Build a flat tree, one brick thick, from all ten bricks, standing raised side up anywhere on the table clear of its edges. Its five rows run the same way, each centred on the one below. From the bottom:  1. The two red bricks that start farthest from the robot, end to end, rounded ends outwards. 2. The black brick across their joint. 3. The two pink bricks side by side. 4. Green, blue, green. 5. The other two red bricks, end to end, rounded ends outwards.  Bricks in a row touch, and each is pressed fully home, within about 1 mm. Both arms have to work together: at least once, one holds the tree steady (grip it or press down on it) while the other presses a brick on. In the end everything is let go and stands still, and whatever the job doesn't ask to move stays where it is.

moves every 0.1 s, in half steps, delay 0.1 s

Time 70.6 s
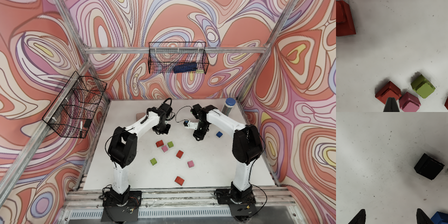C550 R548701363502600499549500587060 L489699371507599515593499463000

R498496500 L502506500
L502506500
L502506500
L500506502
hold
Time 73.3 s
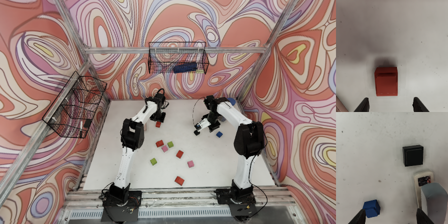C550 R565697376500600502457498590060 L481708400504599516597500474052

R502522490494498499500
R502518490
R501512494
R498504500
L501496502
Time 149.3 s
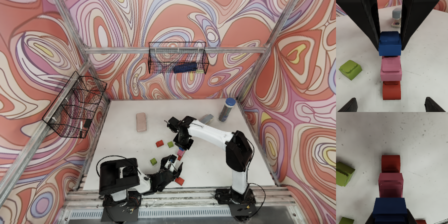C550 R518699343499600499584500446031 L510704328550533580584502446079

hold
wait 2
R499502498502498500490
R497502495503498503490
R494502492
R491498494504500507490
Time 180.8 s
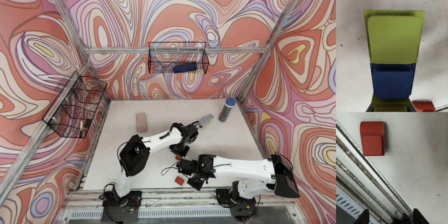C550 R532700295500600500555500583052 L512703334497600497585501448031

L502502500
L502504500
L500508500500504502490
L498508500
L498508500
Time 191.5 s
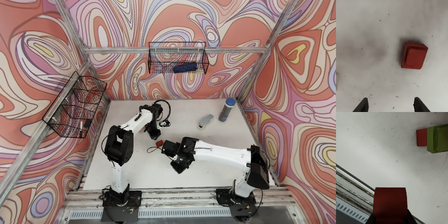C550 R513690313496600501580503560031 L473701365498600498550500414054

R534494619493628494490
R527494621495632497490
R519490611498624500490
R513488602498616501490
R511496576498594501490
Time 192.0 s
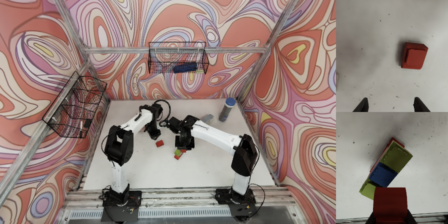C550 R519690339500600499599500484031 L473701365498600498550500414054

R509502558498578501490
R504512526498550500490
R498518508498530500490
R494514499500514502490
R495514497500508502490
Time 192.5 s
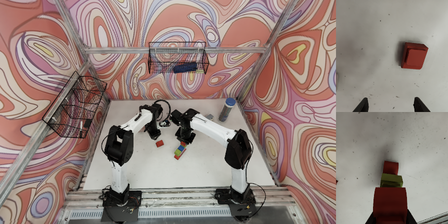C550 R521692349499600499585500448031 L473701365498600498550500414054

R495510497
R494502499
R494500499
R497500497
R497500497
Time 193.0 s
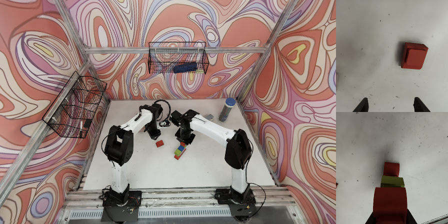C550 R520694349499600499584500446031 L473701365498600498550500414054

R497500495
R499500496
hold
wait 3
R499500498502506500490
R495502495503512503490
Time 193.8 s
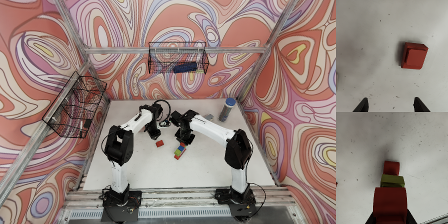C550 R520694348499600498584500445031 L473701365498600498550500414054

R494502492503518503490
R491498494505520505490
R492492498505514505490
R496492501505510505490
R498490501505504505490
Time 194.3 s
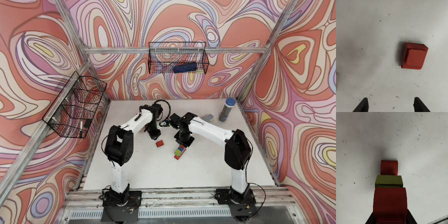C550 R520697346500600498579499439031 L473701365498600498550500414054

R500492502503502503490
R500494502
R500496502
R500500500500500500490
R500504500
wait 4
R498498501
R497494503500502500490
R497494503
R497494503
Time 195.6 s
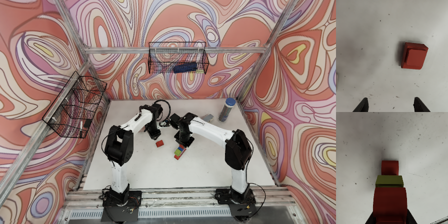C550 R519697347499600498578500437031 L473701365498600498550500414054

R497498503
R498504501
R498504501
R498504501
R500504502
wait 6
R500512500
R502522499499500498490
R502532499497500497490
R503540497495500497490
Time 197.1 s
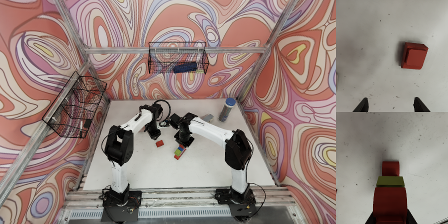C550 R519698347499600499577500437031 L473701365498600498550500414054

R503544495493500494490
R504548493493500494490
R503528497495500497490
R503514495497500497490
R503514495
R503514497
R500514498
R500514498
R500514498
R500514498
R500514498
R500514498
R500514498
R500514498
R500514498
R500514498
R500514498
R500506498
R500498500
R500498500497500497538
R500498500497500497538
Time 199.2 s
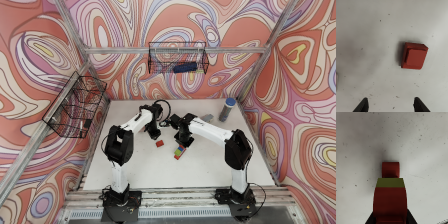C550 R519698347499600499577500437031 L473701365498600498550500414054

R500498498498500500532
R500488500
R500482500
R500482500
R502482500
R502468500
R502452500
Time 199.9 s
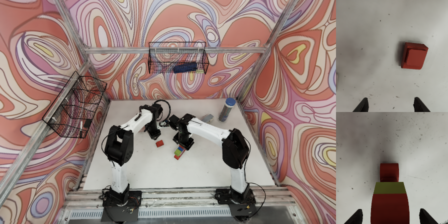C550 R519701347501600496577497437067 L473701365498600498550500414054

R503428507
R508414510503504503500
R537422535503514503485 L514504493500504500500
R565440556502524500485 L528508486500508500500
R593464584502534500490 L549516475500516500500
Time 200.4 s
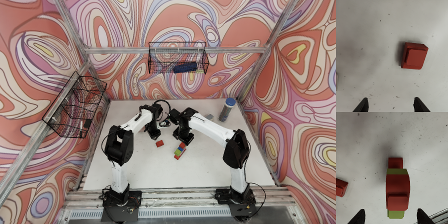C550 R518690349498600499577501436061 L473701365498600498550500414054

R600478597504540501500 L567520467500522500500
R589490593504536501500 L558524472500520500500
R574498587504530501500 L541526485502512500500
R559510573502524500500 L517524496
R547518560500520500500 L508518502
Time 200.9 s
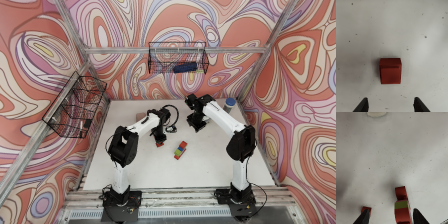C550 R538683370495600504555506417052 L483706359497600497540499408054

R529522535499512498500 L508508502
R515524522500506500500 L508504502
R506524512 L506502501
R502526511 L506502499
R500522508 L507502497
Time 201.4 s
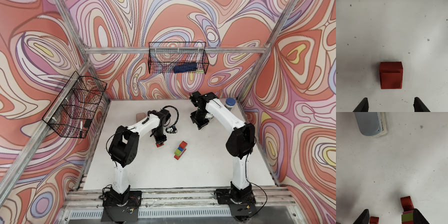C550 R543686375495600504550506414052 L483707360497600498540499408053

R501518506 L507502497
R501516506
R501514504
R501512504
R503512505
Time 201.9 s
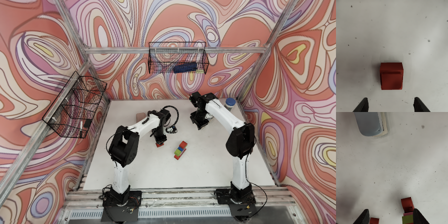C550 R543686375495600505550506414052 L483707360497600498540500408053

R501512504
R501510502
R500508502
R500508500
R502506500
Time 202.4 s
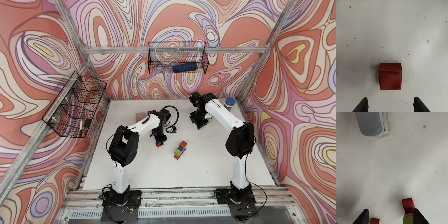C550 R543687376495600505550507414052 L484707360497600498540500408053

R502504500
hold
hold
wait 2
L498512500
L498524501
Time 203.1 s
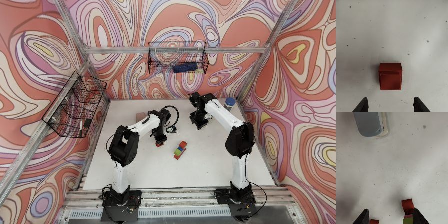C550 R543688376495600504550506414052 L483707360497600498540500408053

L498542501
L501554504
L503548507
L504536511
L505516514505500495500
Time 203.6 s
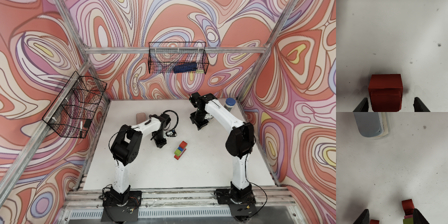C550 R543688376495600504550506414052 L482717358496600496540498408053

L505508514505500495500
L504502509
L503500507
L501500504
L499500504
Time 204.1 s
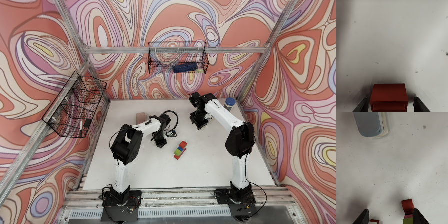C550 R543688376495600504550506414052 L483718359497600498540499408053

hold
hold
L498500501500500500460
L500500502500500500460
L500500500500500500466
L500498500500500500471
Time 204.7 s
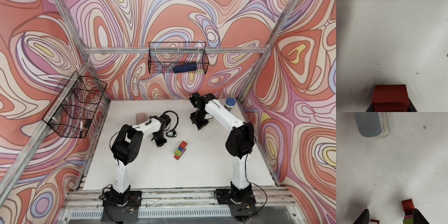C550 R543688376495600504550506414052 L483718360497600498540500408031

L500500500500500500471
L500500500500500500471
L500478502
L501456502502500499490
L509422498505498497490
L517390496508494494490
L548374472510478494490
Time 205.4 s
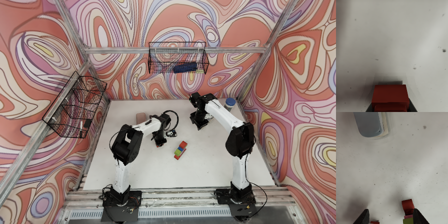C550 R543688376495600504550506414052 L483716359496600497541499409031

L574370446508464494490
L597384420504452493490
L598398408499442494490
L586420415499438498490
L575432425496438499490
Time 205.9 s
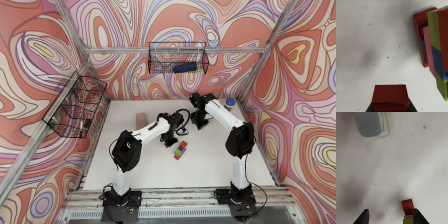C550 R543688376495600504550506414052 L501698348499600501556501417031

L558460446496448501490
L542492461495456503490
L522518476495468505490
L511524488495478503490
L505514497498486501490
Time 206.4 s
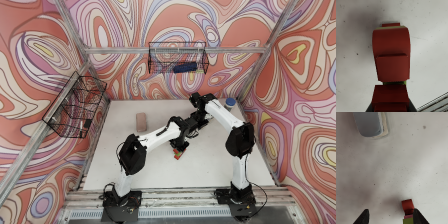C550 R543688376495600504550506414052 L512694339499600499573500431031

L504508499500492500490
L504506501
L504502501
hold
hold
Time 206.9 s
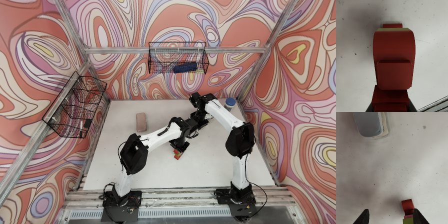C550 R543688376495600504550506414052 L512696339498600498576501435031

hold
hold
L502502500
L504504499
L506504499
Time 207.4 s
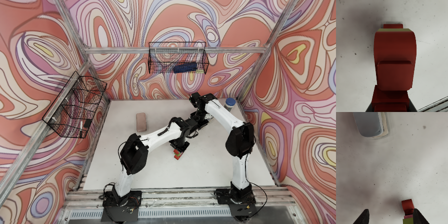C550 R543688376495600504550506414052 L512696339498600499577501436031

L504506499500500498490
L504504499
L504502499
L504500499
L505500497
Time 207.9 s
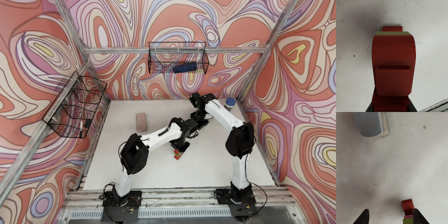C550 R543688376495600504550506414052 L513697339499600499577500436031

L503502497
L503504497
L500508498
L500510498498502501490
L499508498
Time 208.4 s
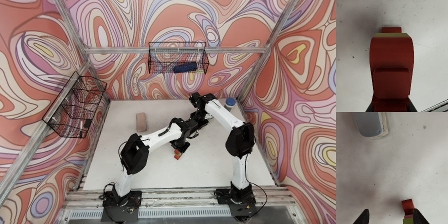C550 R543688376495600504550506414052 L513698339499600499577500436031

L500506498
L499506498
L498506500
L498506500
L498506500
L498504500
L498504500
L498504500
L498504500
L498504500
L498504500
L498504500
L498516500
L498528500499500504490
L497546497497500505490
L495564497496500507490
L493562496494500509490
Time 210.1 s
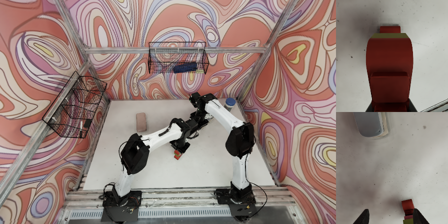C550 R543688376495600504550506414052 L513698339499600498577500436031

L493556496496500507490
L493536496497498505490
L495516497497498503490
L495516497
L497518497
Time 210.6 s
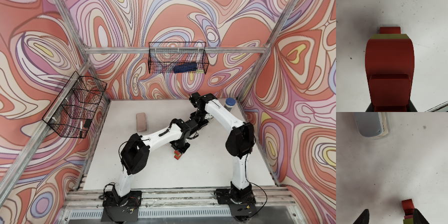C550 R543688376495600504550506414052 L514699339499600499577500436031

L498518500
L498518500
L498518500
L498518500
L498518500
L498518500
L498518500
L498518500
L498518500
L498518500
L498518500
L498510500
L496502499
L496502499499500504540
L497502497500500502540
L496502499500498502537
L498488500502498499506
L500480500
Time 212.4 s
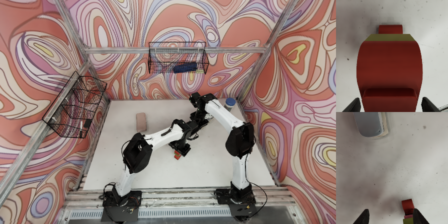C550 R543688376495600504550506414052 L513702338496600496576501436072

L500478500
L500480500
L500480500
L497454497505500495500
L495430495506500493500
L481406477506500491500
L471392465506498491500
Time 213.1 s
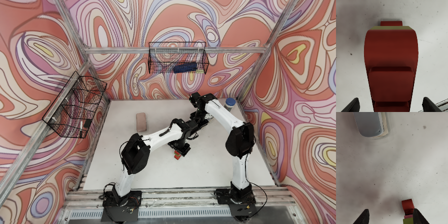C550 R543688376495600504550506414052 L512698338497600497576501435074

L456410444503498495500
L444436433
L445474438
L456496451494498507500
L477508474495498505500
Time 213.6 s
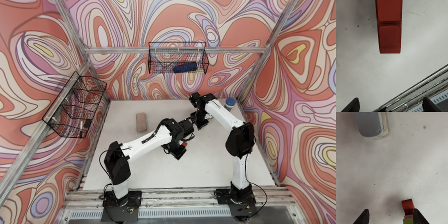C550 R543688376495600504550506414052 L504683327501600500576500435074

L489516487497498505500
L495512495
L499506498
hold
hold
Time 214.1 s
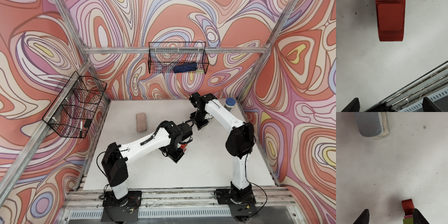C550 R543688376495600504550506414052 L501684324497600498576501435074

hold
hold
hold
hold
hold
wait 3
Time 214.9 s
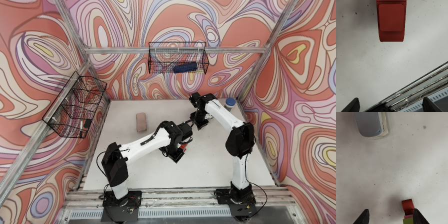C550 R543688376495600504550506414052 L501684324497600498576501436074

hold
hold
hold
hold
hold
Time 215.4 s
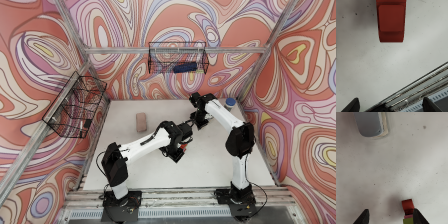C550 R543688376495600504550506414052 L501684324498600498576501436074

done
